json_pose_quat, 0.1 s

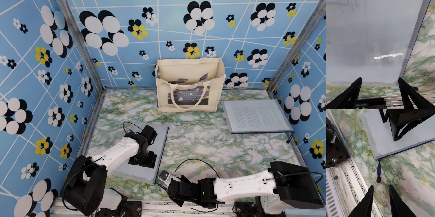R 81 76 63, 33 52 -79, 84 -54 0, 31. L 194 203 50, 2 -1 -100, -16 -99 1, 76. Camera -120 77 893, 61 4 -79, 1 -100 -4
{"right": {"position": [0.081, 0.076, 0.063], "rotation": [0.155, -0.830, -0.453, -0.286], "gripper": 0.031}, "left": {"position": [0.194, 0.203, 0.050], "rotation": [0.004, 0.997, -0.081, 0.009], "gripper": 0.076}}

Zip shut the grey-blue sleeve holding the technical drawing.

{"left": {"position": [0.171, 0.216, 0.053], "rotation": [0.001, 0.995, -0.094, -0.044], "gripper": 0.077}}
